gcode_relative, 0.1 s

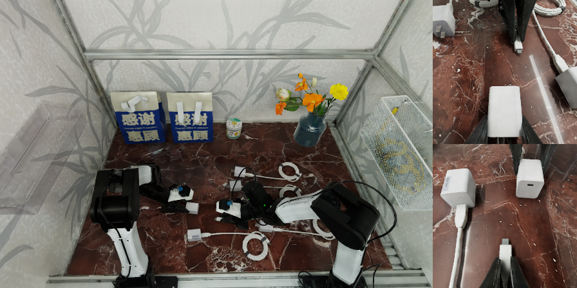R 228 52 14, 3 79 -61, 100 -4 0, 12. L 271 192 27, -12 -77 -63, -99 13 3, 34. Camera -111 84 875, 63 -1 -77, 0 -100 1

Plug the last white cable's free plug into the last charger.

T1 G91 G1 X0.0 Y0.0 Z0.0 A0.0 B0.0 C0.0 S0.0
T2 G91 G1 X-13.0 Y-9.9 Z-4.2 A0.1 B-0.1 C1.3 S0.0
